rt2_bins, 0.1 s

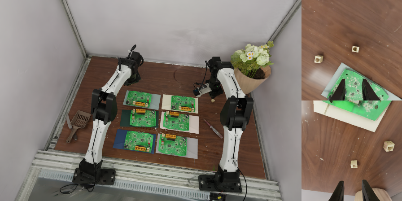R 467 -304 84, 3 -16 -99, 97 24 -1, 28. L 529 181 86, 32 12 -94, 45 -89 4, 28. Camera -149 36 959, 54 2 -84, 5 -100 2

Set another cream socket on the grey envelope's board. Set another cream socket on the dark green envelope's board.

0 129 125 124 127 128 129 175 131 129 125 131 126 123 176
